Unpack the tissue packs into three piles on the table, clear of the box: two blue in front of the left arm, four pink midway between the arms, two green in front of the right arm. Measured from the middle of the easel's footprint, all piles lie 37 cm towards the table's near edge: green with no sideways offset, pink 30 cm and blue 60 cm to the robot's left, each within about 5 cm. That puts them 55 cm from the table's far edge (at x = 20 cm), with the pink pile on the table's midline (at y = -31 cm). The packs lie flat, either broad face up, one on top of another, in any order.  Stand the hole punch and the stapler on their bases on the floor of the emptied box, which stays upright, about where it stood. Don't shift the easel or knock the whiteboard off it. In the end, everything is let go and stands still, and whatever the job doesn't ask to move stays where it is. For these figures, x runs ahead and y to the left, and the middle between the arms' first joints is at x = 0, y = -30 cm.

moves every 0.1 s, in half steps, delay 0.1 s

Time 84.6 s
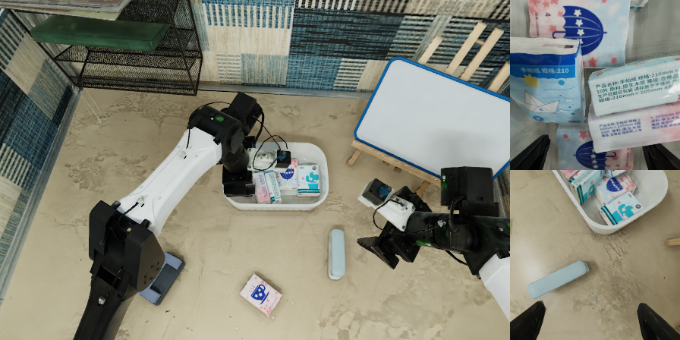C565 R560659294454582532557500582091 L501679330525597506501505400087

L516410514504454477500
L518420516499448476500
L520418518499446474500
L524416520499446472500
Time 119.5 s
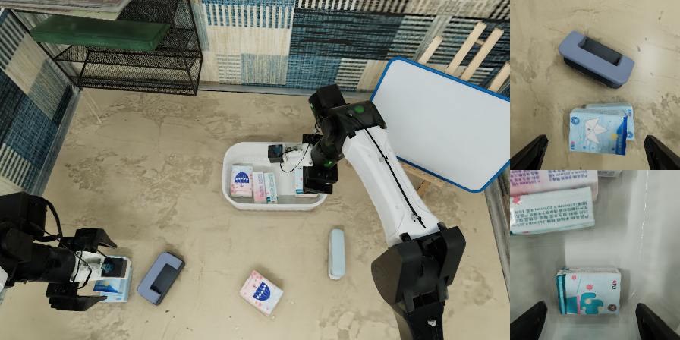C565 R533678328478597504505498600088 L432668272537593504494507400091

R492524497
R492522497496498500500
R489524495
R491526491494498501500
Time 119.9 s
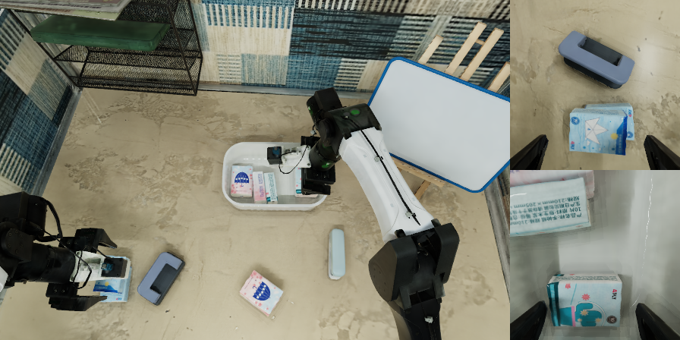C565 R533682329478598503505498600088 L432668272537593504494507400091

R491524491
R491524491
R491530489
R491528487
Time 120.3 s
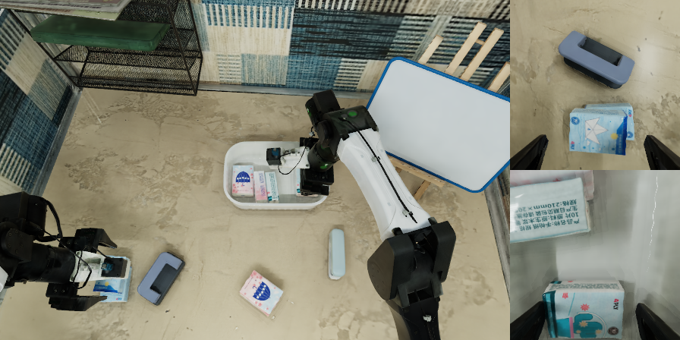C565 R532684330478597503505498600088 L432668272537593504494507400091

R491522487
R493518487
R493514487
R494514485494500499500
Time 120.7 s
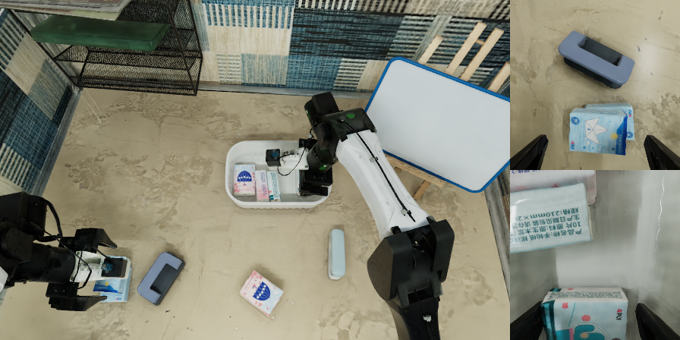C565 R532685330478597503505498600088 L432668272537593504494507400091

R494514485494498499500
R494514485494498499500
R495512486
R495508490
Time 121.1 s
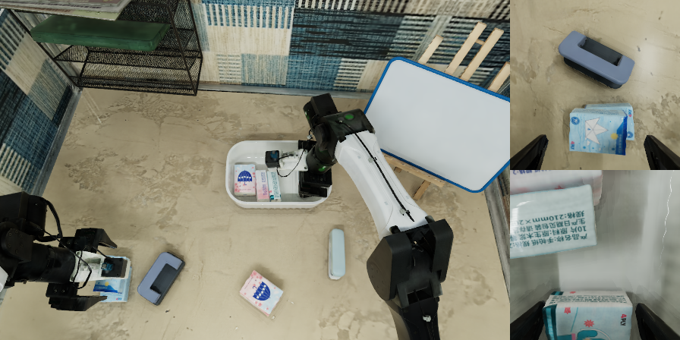C565 R532686329478598502505499600088 L432668272537593504494507400091

R497504492
R499502494
R500502496
R500502496
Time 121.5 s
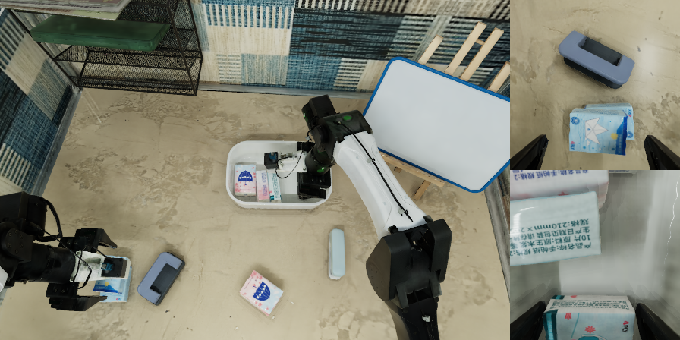C565 R531686329478598501504500600088 L432668272537593504494507400091

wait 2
R506500497498500500494
R512500497498500500494
R512500497500500500491
R510498499500500500493
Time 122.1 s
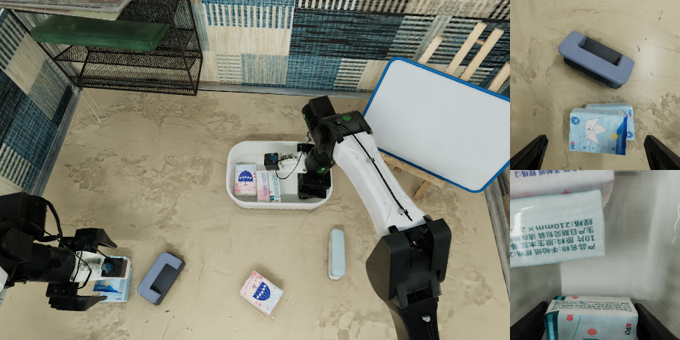C565 R532688327479598499504502600080 L432668272537593504494507400091

R509490505
R507486507
R507486507
R507486507
R507486507504500502460
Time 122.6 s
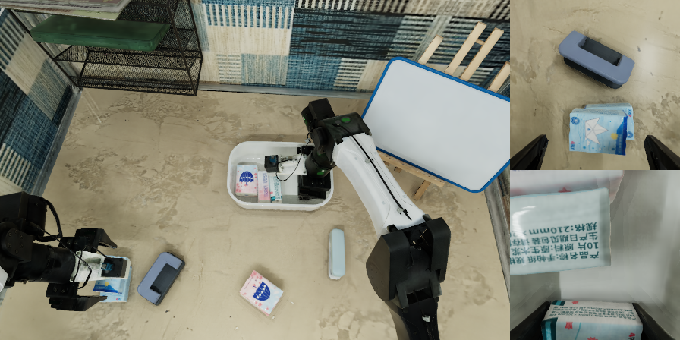C565 R532688327479598499504502600077 L432668272537593504494507400091

R505488506504500502460
R502488504504500502460
R502488504504500502460
R502488504504500502460
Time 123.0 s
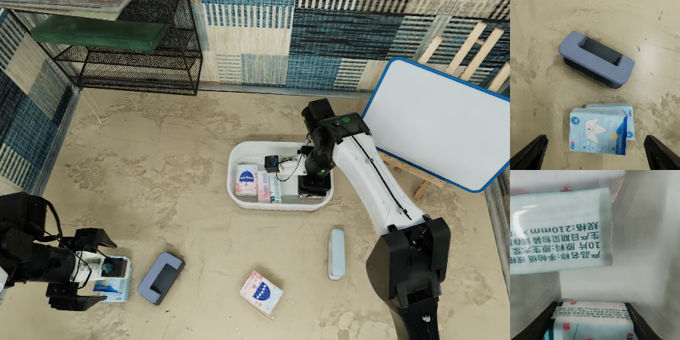C565 R532688327479598499504502600063 L432668272537593504494507400091

R500476502
R498464500
R496444496
R491422493506500503490
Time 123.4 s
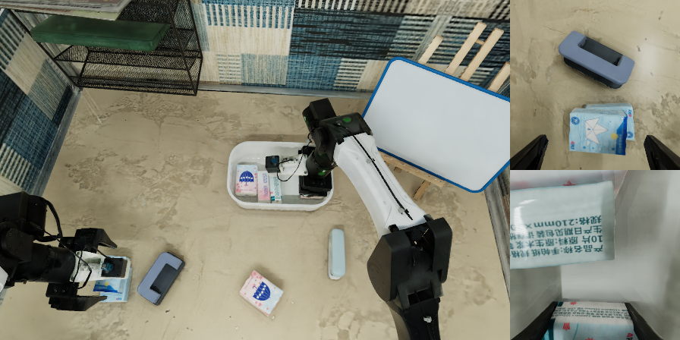C565 R532688326479598498504503600063 L432668272537593504494507400091

R487392489511500505490
R486374483511502505490
R492372479511502505490
R495380472511502505490
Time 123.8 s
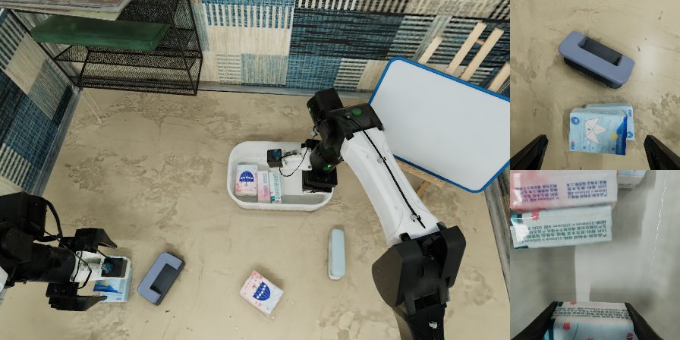C565 R533673326477597503504497600063 L432668272537593504494507400091

R504414459504502504490
R509438455
R515464452500502502490
R518478458
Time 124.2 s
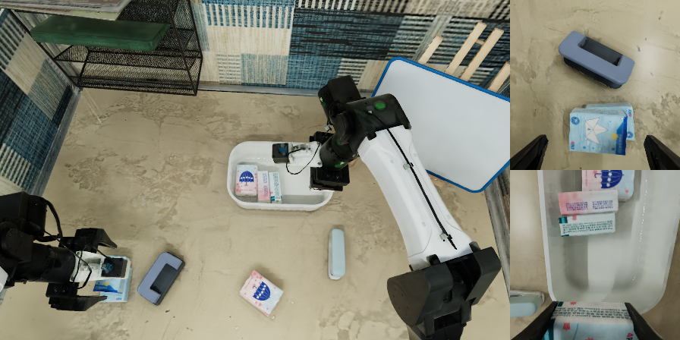C565 R534661320477597505504496600063 L432668272537593504494507400091

R520482464506502503490
R523480469511502505490
R527482469513502507490
R529482469515500506490
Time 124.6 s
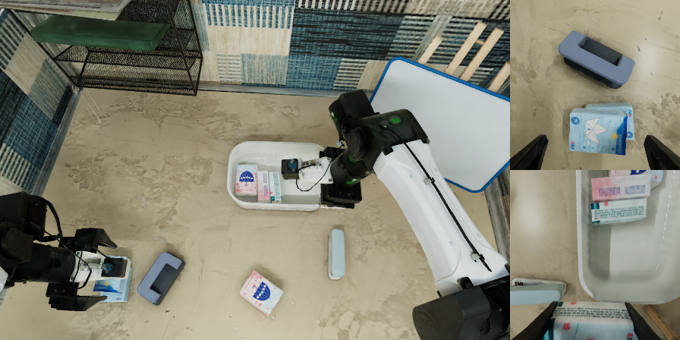C565 R540660309478597503506498600063 L432668272537593504494507400091

R528488465513500507490
R528490463513500507490
R532496458511500507490
R535500454511500505490
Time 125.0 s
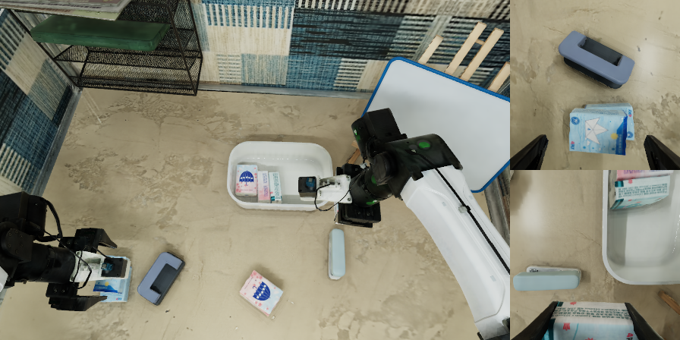C565 R547659300477597506507496600063 L432668272537593504494507400091

R535502452509498505490
R535504452509498505490
R535508452509498505490
R537512448507498505490
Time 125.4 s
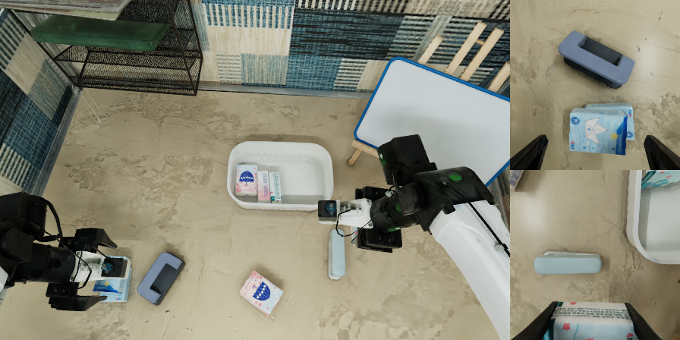C565 R554660291476597507508495600063 L432668272537593504494507400091

R537514448507498505490
R537516448504498504490
R537520448504498504490
R537522448
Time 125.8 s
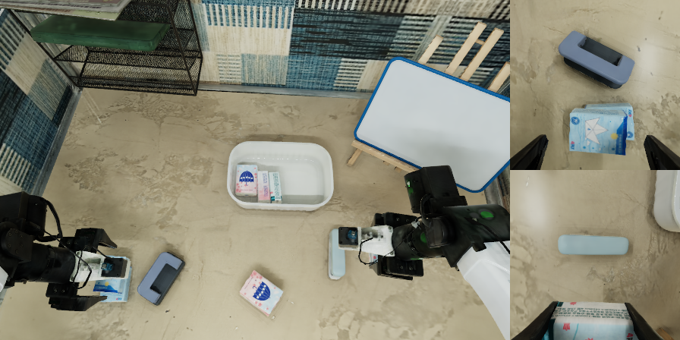C565 R563664279476597508509494599063 L432668272537593504494507400091

R537526448502496504490
R537528448
R535534450500496502490
R533540450
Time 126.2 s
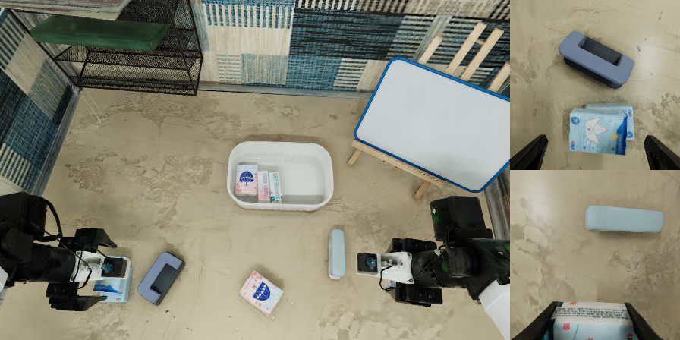C565 R570668268476597507511495599063 L432668272537593504494507400091

R531546454498494502490
R532548456498494502490
R520534476500494502490
R512534483500494502490
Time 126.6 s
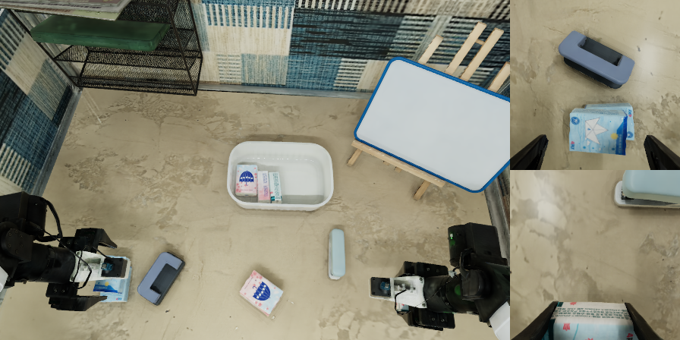C565 R576676259476597504511499599063 L432668272537593504494507400091

R509532489500494502490
R510536485
R511532489
R504530498
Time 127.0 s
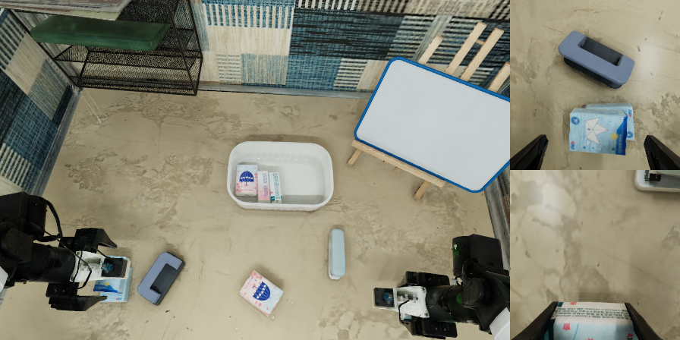C565 R578681256476597503510499600063 L432668272537593504494507400091

R500526504
R498526504
R496524502
R496526502
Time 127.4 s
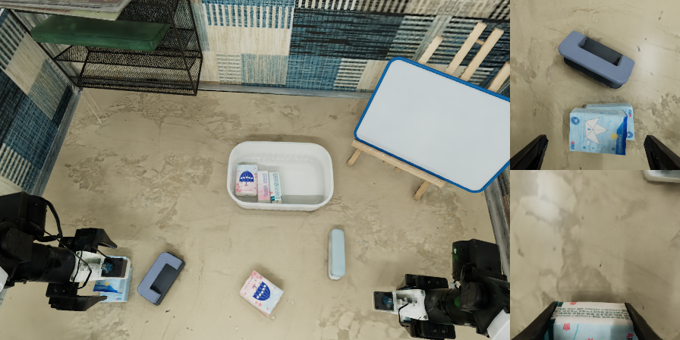C565 R579683256476597504508498600063 L432668272537593504494507400091

R496526502
R496528502
R496520500
R496514500
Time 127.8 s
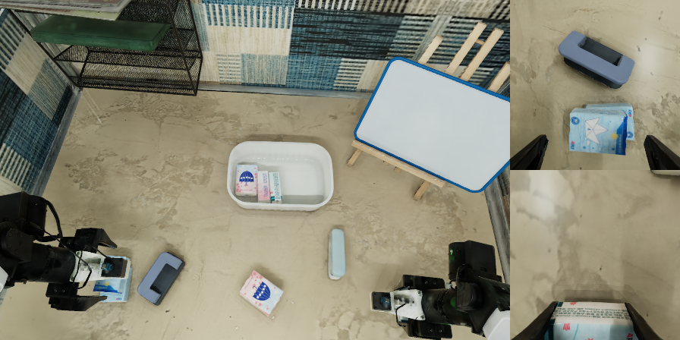C565 R579686257476597504508498600063 L432668272537593504494507400091

R496510500
R496510498
R496510496
R496508496
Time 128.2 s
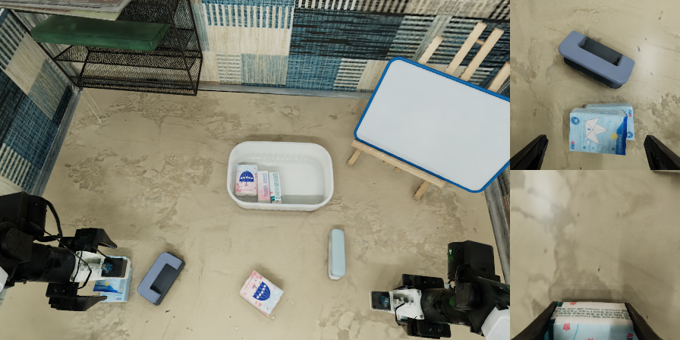C565 R579687257476597504508498600063 L432668272537593504494507400091

R496504498
hold
hold
hold
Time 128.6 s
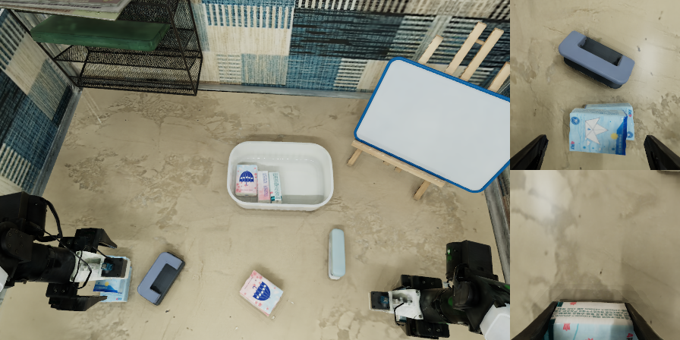C565 R578687257475597504508499600063 L432668272537593504494507400091

R500500498498500500530
R500500500498500500530
R500500500498500500526
hold
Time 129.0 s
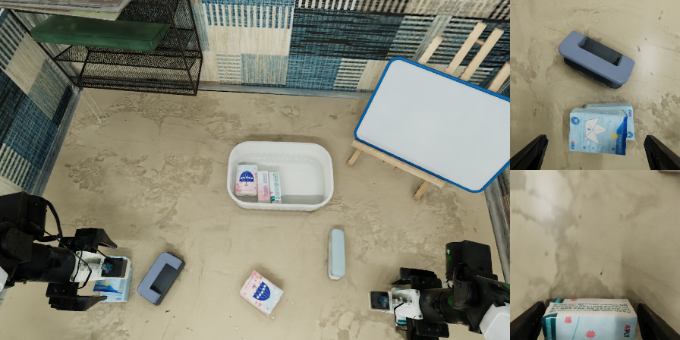C565 R578688257475597503508499600091 L432668272537593504494507400091

hold
R502496502
hold
R500484500
R500472500
R500452502
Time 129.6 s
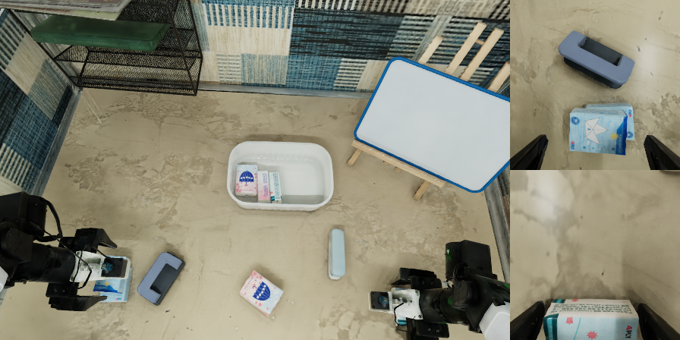C565 R578687256474597502508500600091 L432668272537593504494507400091

R500436502
R484432516502512498500
R466438524498524498500
R449450533494534499496
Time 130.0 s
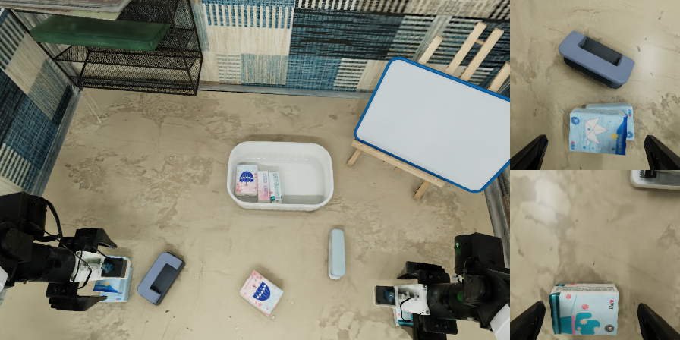C565 R576678260475597505510498599091 L432668272537593504494507400091

R446458540494542499500
R447464546494548497495
R449472550494552497500
R449476554493552495500
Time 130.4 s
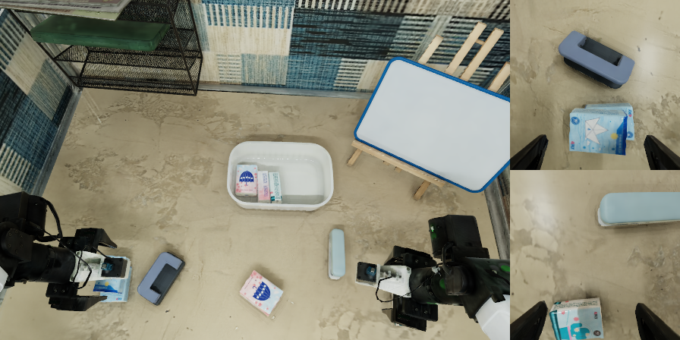C565 R566672266475597506525501597086 L432668272537593504494507400091

R452476559495554494500
R451476566497554494495
R451478568500554496495
R451480568502554496495
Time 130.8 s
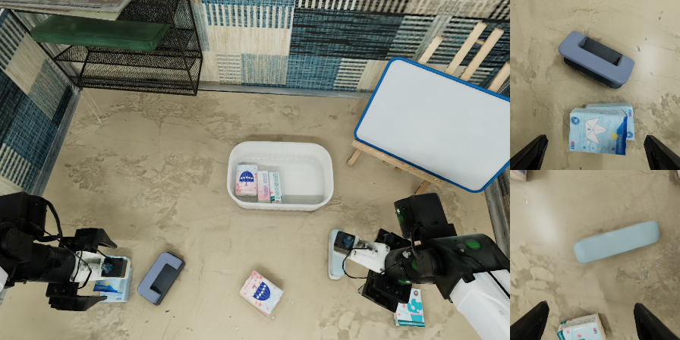C565 R557668274477597506545505589082 L432668272537593504494507400091

R449480570504552496500
R447480572504552496500
R445480572506552497500
R447482572506552497495
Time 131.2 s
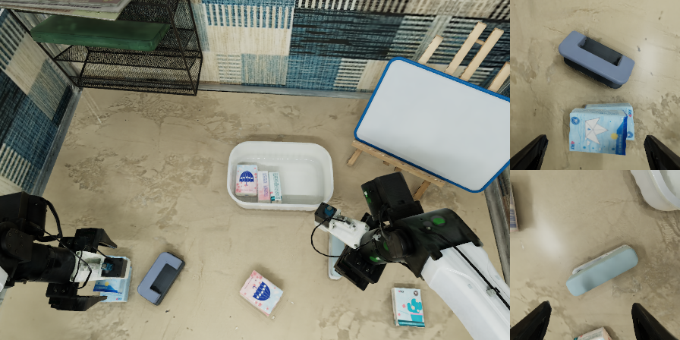C565 R547666283480598508562506578080 L432668272537593504494507400091

R447484570506552497495
R445486574506552499500
R445486572506550499500
R445488570506550499500
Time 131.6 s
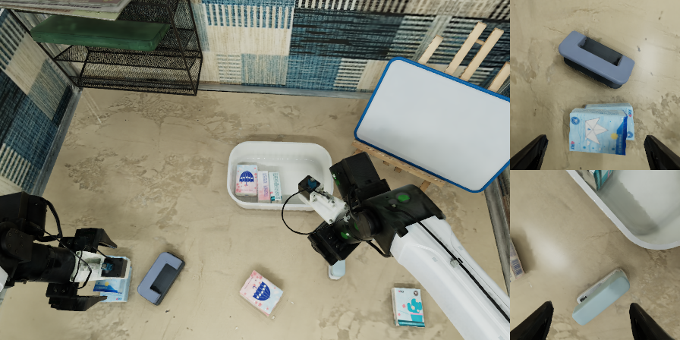C565 R538665292482598512577506563076 L432668272537593504494507400091

R443490568506550499500
R443492568506550499500
R445494568506550499500
R445498566506548499500
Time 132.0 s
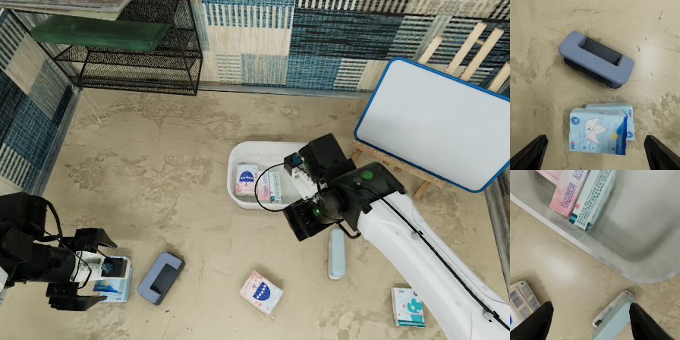C565 R527664302484598515589507546076 L432668272537593504494507400091

R448502564506548499500
R467502546506536497500
R470504541506534497500
R474504539508532497500
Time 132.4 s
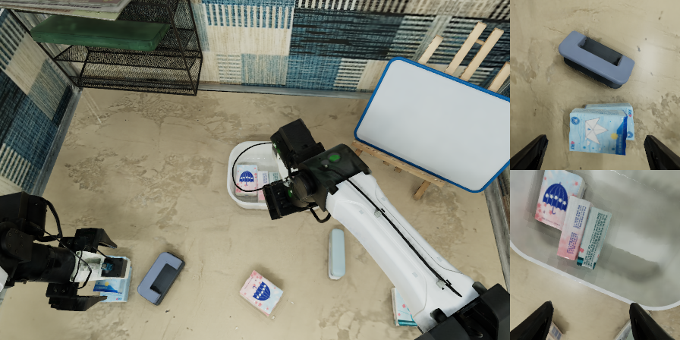C565 R520665309487598517595508530076 L432668272537593504494507400091

R470504543510530499500
R477504535508522499500
R483506530508520499500
R485504530508518497500
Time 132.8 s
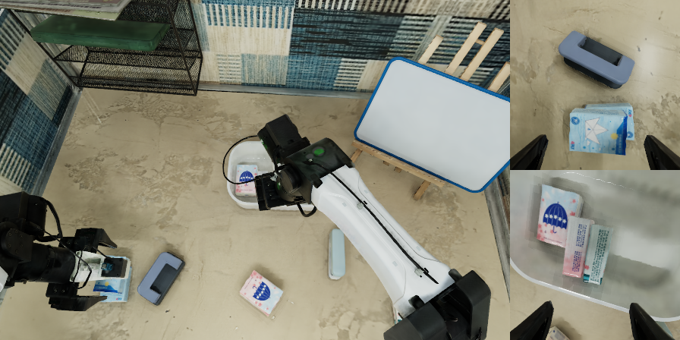C565 R516667312488597519597508521076 L432668272537593504494507400091

R483504530510518497500
R483504530510516497500
R485506526510514497500
R485506528510514499500
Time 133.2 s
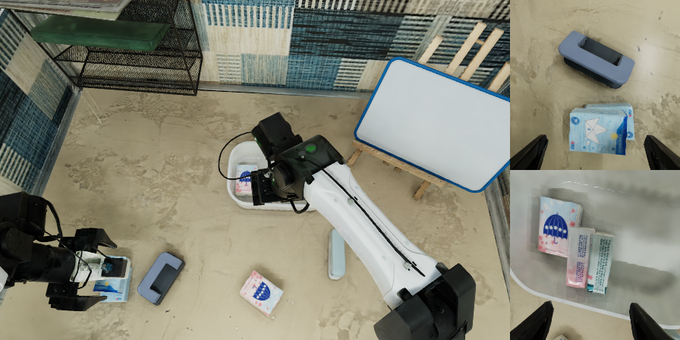C565 R514668314489597519599509514076 L432668272537593504494507400091

R485504528510514499500
R487502526510512499500
R490500523510508497500
R494498519510506497500
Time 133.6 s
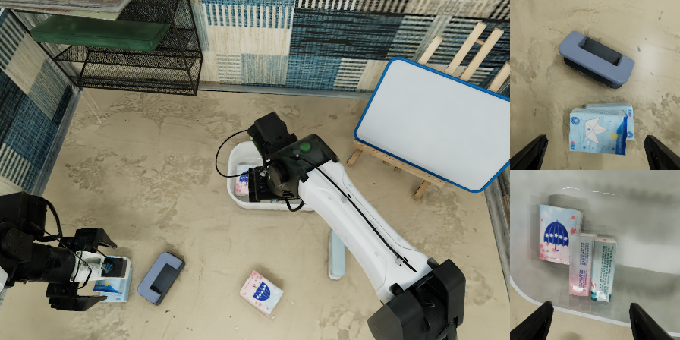C565 R513669316489597520599509510076 L432668272537593504494507400091

R494496519510504497500
R496496517510504497500
R496496517510504497500
R494498515508504497500
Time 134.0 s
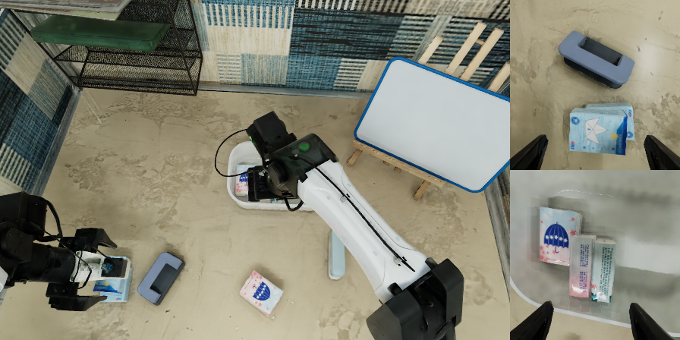C565 R513669316490597521599508509076 L432668272537593504494507400091

R494498515508502499500
R495498513
R499498506
hold
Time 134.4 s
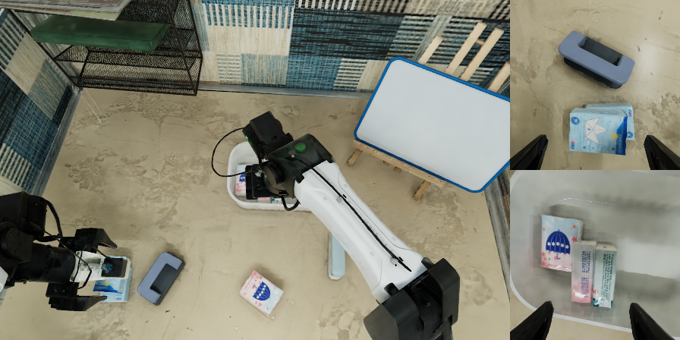C565 R512669318491597524599507509076 L432668272537593504494507400091

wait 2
R502502496
R502502496
R504502496
R504502496
